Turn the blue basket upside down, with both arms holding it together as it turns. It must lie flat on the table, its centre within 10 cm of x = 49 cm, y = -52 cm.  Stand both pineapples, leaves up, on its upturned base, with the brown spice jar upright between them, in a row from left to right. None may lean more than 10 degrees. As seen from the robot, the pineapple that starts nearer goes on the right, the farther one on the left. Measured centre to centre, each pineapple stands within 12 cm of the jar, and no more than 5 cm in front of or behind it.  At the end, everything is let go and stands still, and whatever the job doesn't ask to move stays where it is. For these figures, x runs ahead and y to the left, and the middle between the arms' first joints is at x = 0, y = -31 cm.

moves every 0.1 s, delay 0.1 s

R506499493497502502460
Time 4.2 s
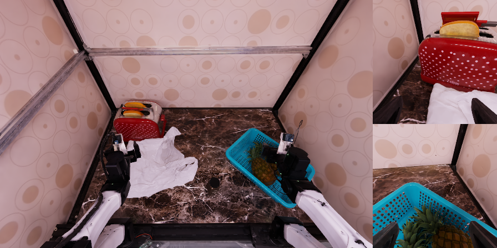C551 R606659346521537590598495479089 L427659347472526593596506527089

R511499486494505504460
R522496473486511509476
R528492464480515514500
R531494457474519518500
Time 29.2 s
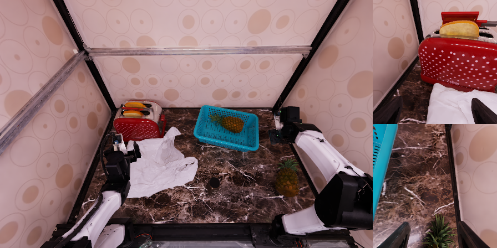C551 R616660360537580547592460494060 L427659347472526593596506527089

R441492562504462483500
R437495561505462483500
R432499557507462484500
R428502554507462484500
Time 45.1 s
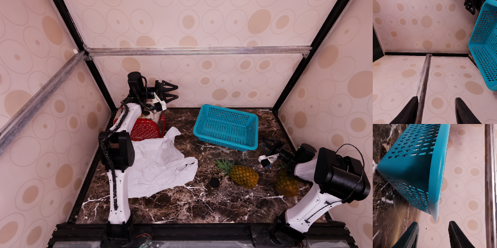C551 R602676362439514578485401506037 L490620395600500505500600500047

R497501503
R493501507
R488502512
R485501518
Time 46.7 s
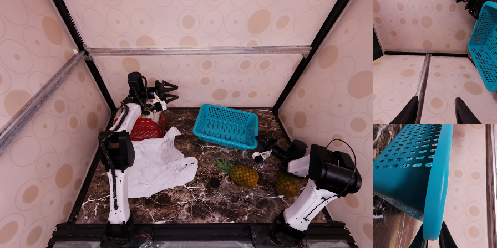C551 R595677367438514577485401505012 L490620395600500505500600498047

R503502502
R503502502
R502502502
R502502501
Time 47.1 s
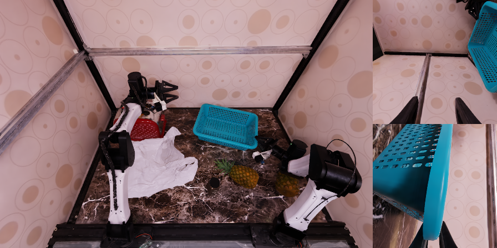C551 R595677368438514577485401506012 L490620395600500505500600498047

R502502500
R502502500
R502502500
R502502500
R502502500
R502502500
R502502500
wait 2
R500496500
R500490500
R500474501
R500457501500501501490
R496436504502499503490
R490421506505496505490
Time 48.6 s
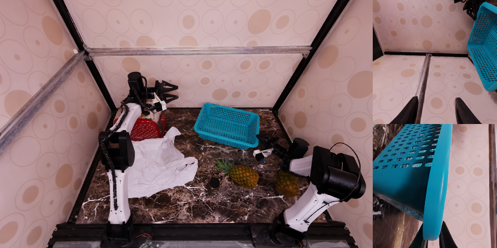C551 R597673369441517579486402511012 L490620395600500505500600498047

R481410507507493508490
R475406506508491510491
R471405504508489511491
R469400504510488511491
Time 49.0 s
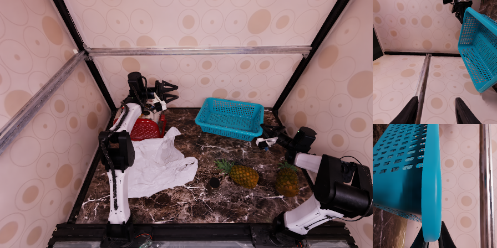C551 R596655374444514582492401512010 L490620395600500505500600498047

R469401501511488509491
R470406498511488507491
R473421493511488505491
R477434490510489504491
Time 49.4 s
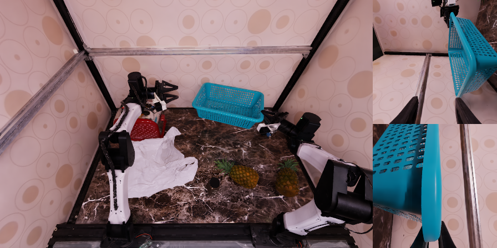C551 R592636379442508581501401511010 L490620395600500505500600498047

R480448486510489502491
R481454484511489501491
R481454483513489499491
R481452484515489499491
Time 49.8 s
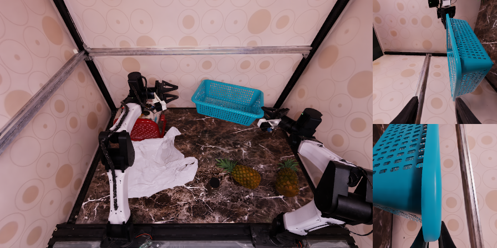C551 R592634380443509581505401514010 L490620395600500505500600498047

R481451484515489498491
R480451483516488498491
R481453484515488498491
R484464486513489498491
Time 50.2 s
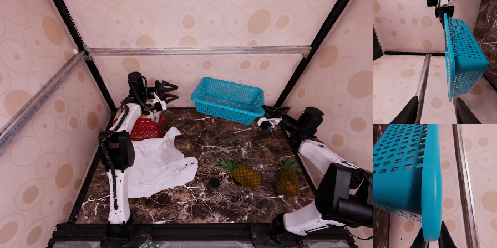C551 R590629379441506581505401511010 L490620395600500505500600498047

R488479490509491498491
R492494494504494499491
R496501498501497500491
R499503500
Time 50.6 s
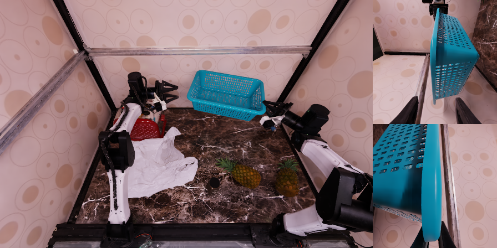C551 R587621376435499576503400501010 L490620395600500505500600498047

R501505501
R502506502
R502506502
R502506502
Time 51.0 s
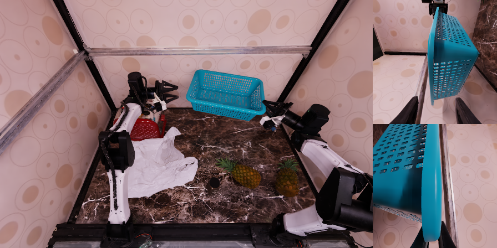C551 R586620376434498575502400500010 L490620395600500505500600498047

R502506502
R502506502
R501506501
R501506501
R501506501
R501505502
R501503502
R501503502
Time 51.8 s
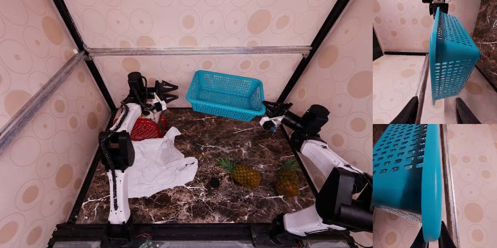C551 R586621376434499575503400501010 L490620395600500505500600498047

R501502501
R501502501
hold
hold
hold
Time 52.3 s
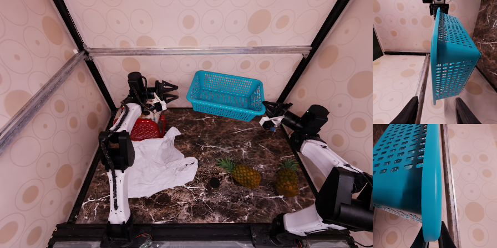C551 R587621376435499576503400501010 L490620395600500505500600498047

hold
L505499501
L511499502
L524498504
L536496505
L539495504
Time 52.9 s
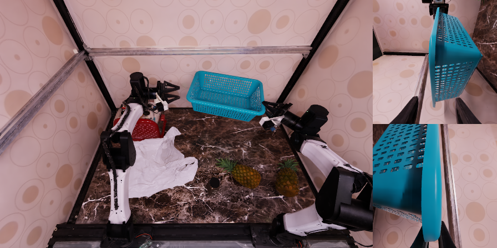C551 R587621376435499576503400502010 L494621396600500504500600498047

L535495503
L523496504
L515496505
L507496504
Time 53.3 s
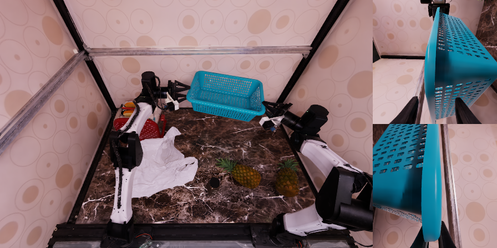C551 R587621376435499576503400502010 L505621396600500503500600499047

L503496503
L502496501500500500460
L502496500501500500460
L502496500501500500475
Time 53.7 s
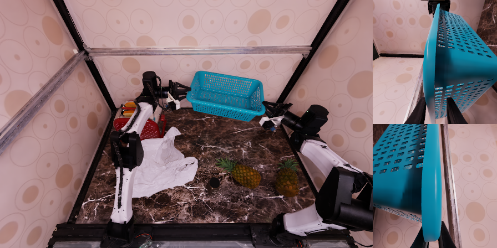C551 R587622376435499576503400502010 L505621397600500504500600498018

L502498500500500500491
L502498500500500500491
L502497499500500500491
L502497499
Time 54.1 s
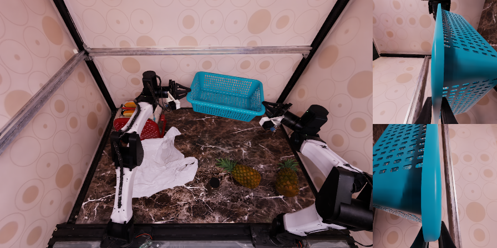C551 R587622376435500576502400502010 L505621397600500504500600498010

L502498499
L502498499
L502498499
L502498499
L502498499
L502498499
L501498499
L501498499
L501498500
L501498500
hold
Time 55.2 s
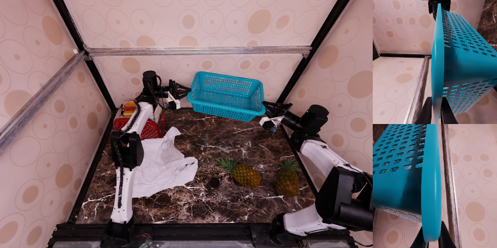C551 R587622376435499576503400501010 L506620397600500504500600498010

hold
hold
R498500500498498501506 L501500499498500500506
R498500500497497503500 L502501499496500500500
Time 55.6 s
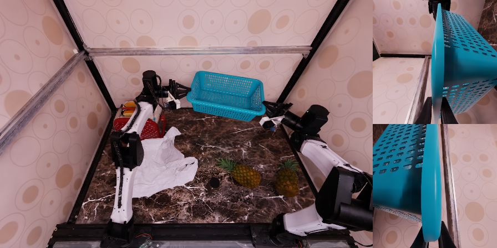C551 R587621376435499576503400501010 L506620397600500505500600499010

R497500500493493506500 L503501499491500500500
R496501500489490509500 L503501498487500499500
R495502499484485513500 L502502498480500499500
R493503496480482517500 L501502497474501499500
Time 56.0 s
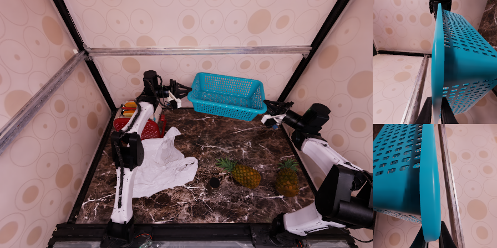C551 R588620378434499575509401506011 L507620398600500506500600492010

R492505494474479520506 L500503496467501498500
R490506491470478523500 L499504495461501498500
R490506490464478526500 L499504495454501497506
R489507489460479528506 L499500494449501497500
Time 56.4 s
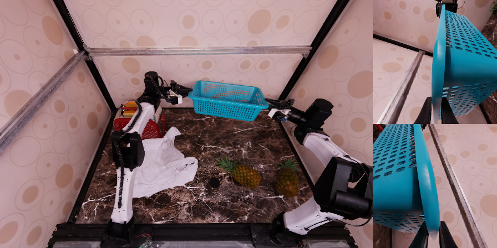C551 R589620379425499566527408529012 L507622398600500506502593463011

R489506490457482529500 L499496493446501497500
R489505490454485530500 L498494493444501496500
R490506490452488530500 L498493493443501496500
R490507492451490530506 L498493494442501496506
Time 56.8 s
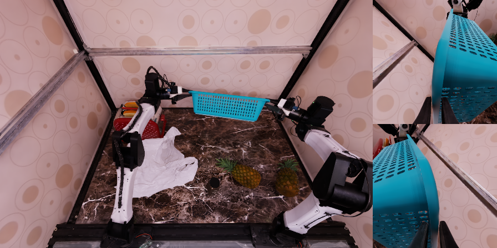C551 R589619378419499558545436562013 L507624398600501506504563423012

R491509493450492530500 L498489494444501496500
R491509494450493530500 L498489494444501496500
R491509495450493530500 L498489495445500496500
R491508495450494531500 L498490495446500497500
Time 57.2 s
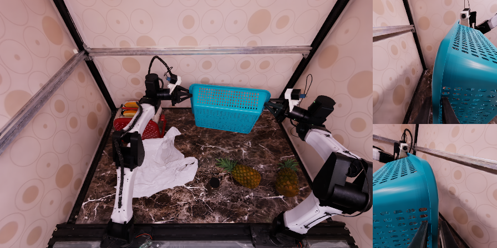C551 R589619377418500557556484581014 L508624397600501506505512401013

R491508496450494531500 L498490495446500497506
R491509496450494531500 L498489495446500497500
R492509497449494531500 L498488495446500496500
R492510497449495530500 L498487495447500496500
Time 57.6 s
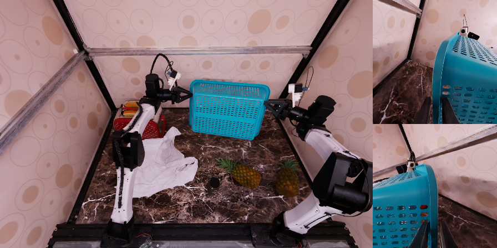C551 R589618377417499556551538577013 L508625397600502505506458410013

R492510498450495530500 L498487495447500496500
R492510498451496529500 L498488495448500496500
R492509498455498528500 L498488495451500496500
R493509498459500526500 L498488495455500497500
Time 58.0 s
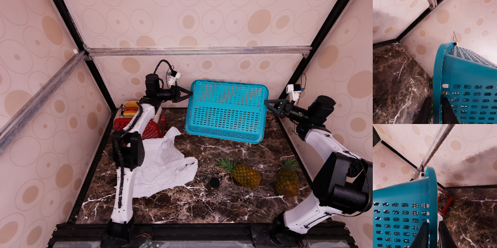C551 R588619377417499555531582548011 L508625397600502505504417445013

R493509498465502522500 L497488495461500497500
R492508498470503519506 L497488495466500497500
R492503497477504515500 L497487494473500498500
R492500496482505513500 L497487494479501498500
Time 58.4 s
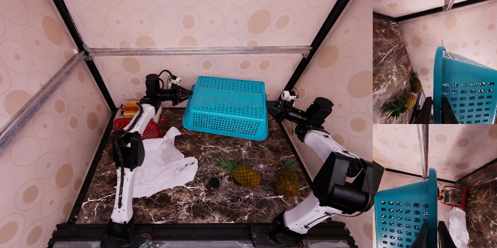C551 R589621377418500558509599513010 L508625398600502505503401484011

R492499496488505508500 L497487493486501498506
R493498497492504505500 L497487493491501499500
R493495497498502502500 L497487493497501499500
R493495497 L497487492
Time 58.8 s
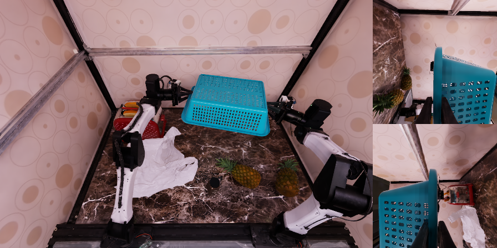C551 R588622377421501561498600497010 L508625398600502507502400503010

R493495497 L497487492502502499500
R493494496504501498500 L497487491504502499500
R493494496505501497500 L497487491505502499500
R494494497505500497500 L497488491505502500500
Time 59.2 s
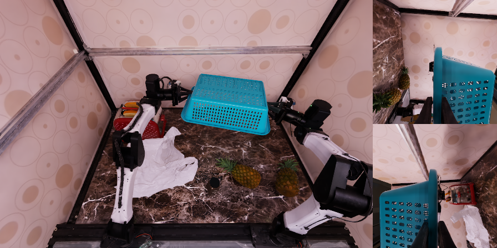C551 R588623377421501562496600494010 L508625398600502507501400506010

R495495499504500497500 L498489492505502500500
R496498500503499497500 L499493494504503500500
R497501500 L501497495502503500500
R498501499 L502499495501503500500
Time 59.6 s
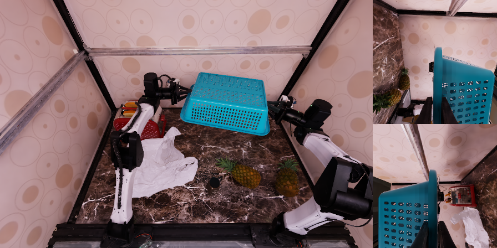C551 R587621376422500563498600497010 L507622398600501508501400503010

L502499495
L502499495
L502499495
L502499496
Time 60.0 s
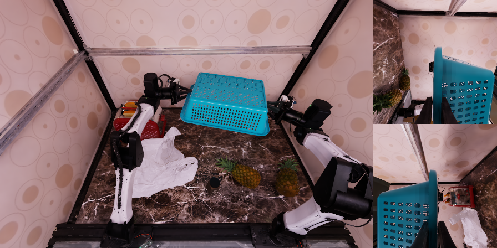C551 R587621377422501563499600498010 L507622398600501508501400502010

L502499496
L502499496
L502499497
L502499498
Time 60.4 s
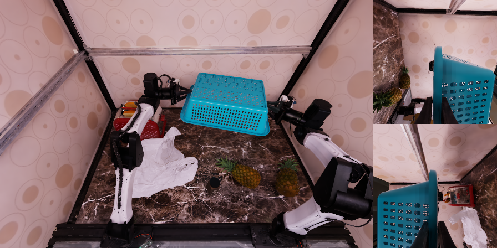C551 R587621376422501563499600497010 L506622397600501506501400503010

L502499499
L502499499
L503499500
L503499500
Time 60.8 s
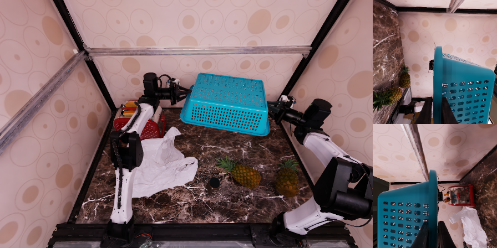C551 R587621376422501562499600497010 L506622396600501505501400503010

L503499500
R500500500500500501490 L503499500500499500490
L503499501
L503499501
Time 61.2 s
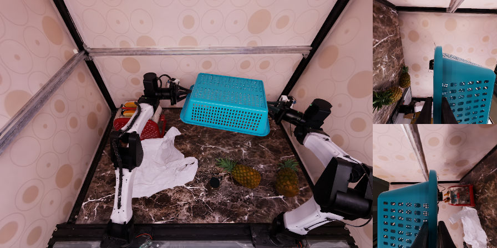C551 R587621376422501562499600497010 L506622396600501505501400503010

L503499500
L503499501
L503499501500499500527
L503499501500499500527
L503499502501499500520
L501499505501497500500
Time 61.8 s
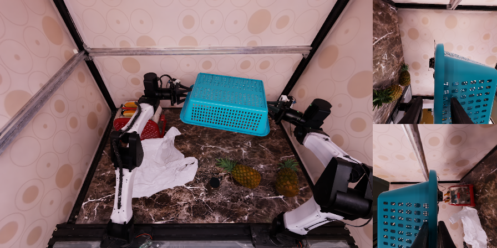C551 R587621376422501562499600498010 L507622395600501503501400503035

L501499505500497500500
R501502500 L501500505500497500500
R500503500 L501501505500497500500
R501503500 L501502504
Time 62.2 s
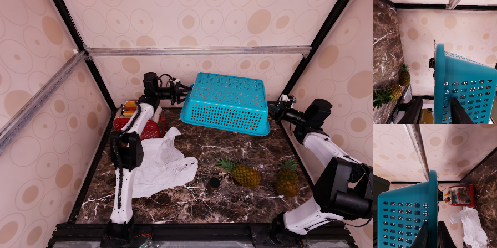C551 R587620376422500562500600499010 L507621395600501503501400502035

R500503500 L495502503
R500503500 L490502502
R503508502 L475503501
R506514504499500499491 L461503500
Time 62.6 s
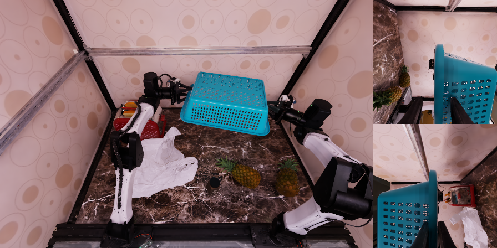C551 R587620376422500562499600498010 L507621396600501504501400502035

R513529511499501497491 L447500500
R522545518498503495491 L437496501
R532560524497505493491 L433494504501497500500
R539568528498507490491 L436490504501496500500
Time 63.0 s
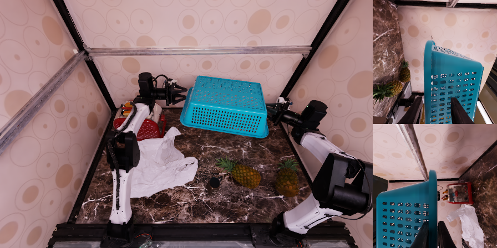C551 R586627378419502559500600497010 L500621394600501501501400504036

R546571529498509489492 L445488503502496500500
R545566528499508488491 L460491501501497500500
R543563526500507487491 L473496502
R541564525500507487491 L479499502
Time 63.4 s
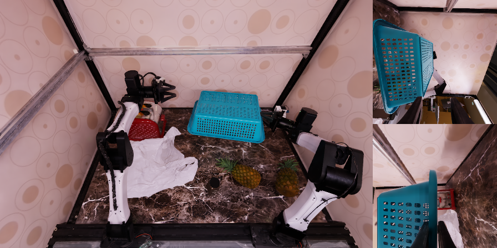C551 R596649386422511562508599493010 L487618394600501504500400502036

R538565521499507488491 L480499503
R535565517498506489491 L480499504501497500500
R528558511499505491491 L481499504501497500500
R523550507500504493491 L481499504501497500500
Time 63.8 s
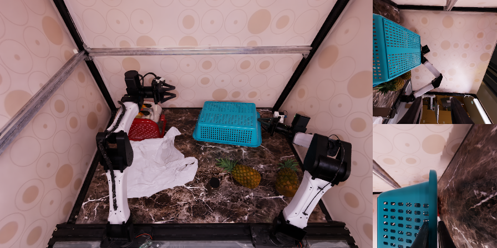C551 R603669392426519565517598491010 L487618394600501503500400503036

R518540503500504495491 L484498504
R516532502501503496491 L486499503
R517528501500503494491 L492498502
R517528499499502491491
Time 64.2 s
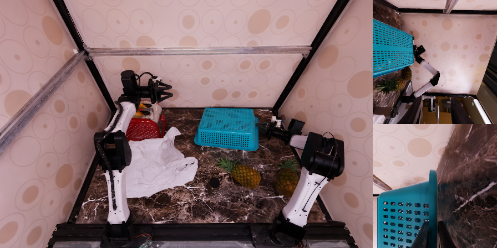C551 R604679393428522565520597490010 L483618395600501505500400502036

R517532498497503489491 L502500499
R518540497493504487491 L502500499
R519548496492505486491 L502500499
R519554495491505483491 L502500500
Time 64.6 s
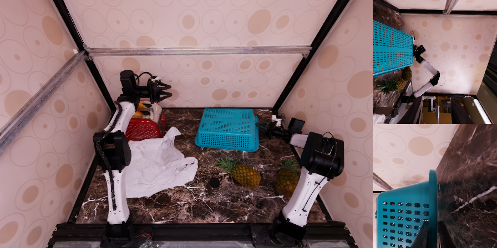C551 R605679394427523564524597493010 L482618395600500505500400502036

R520559495491506481491
R521562495490506479491
R521559497491507480490
R521557498491507480490
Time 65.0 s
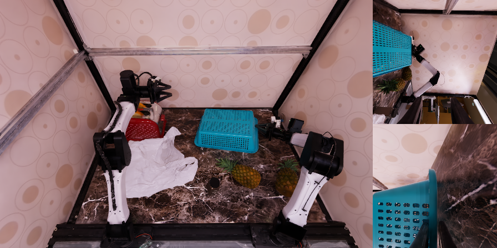C551 R605683393427528562529595492011 L482618395600500505500400502036

R521551498492508482515
R521546499492508482515
R519541498493507485512
R513528495494504491500
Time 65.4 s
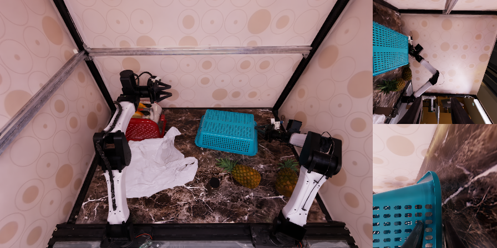C551 R607690393433538565539591487025 L482618395600500505500400501036

R510521495495502495500
R509520495495502496500
R508518494496501497500
R508517495496501497500
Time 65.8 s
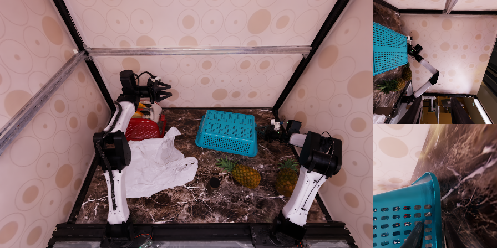C551 R609692393436541565543589485025 L482618395600500505500400501036

R507515495496501498500
R506510497497501499500
R505504499
R504498501
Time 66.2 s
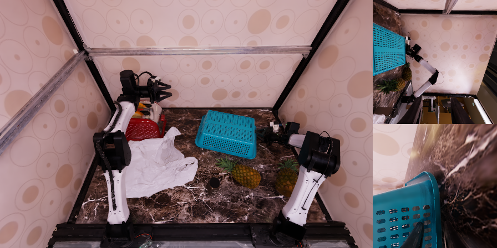C551 R609696392437545563544588482025 L482618395600500505500400501036

R504498501
R504498501
R502497502
R501498502
